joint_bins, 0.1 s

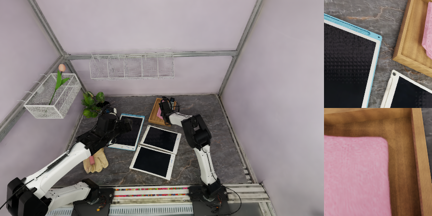R joints 26 128 87 -4 24 35, 540 -120 42, 75 -10 -66, -26 -95 -16, 9. L joints -32 65 51 -23 -14 -34, 320 153 216, 77 -22 -60, 1 -94 35, 90. Camera -121 -61 880, 64 -1 -77, -2 -100 -1

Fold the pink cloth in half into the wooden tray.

128 128 128 128 128 128 0 128 128 128 128 128 128 255
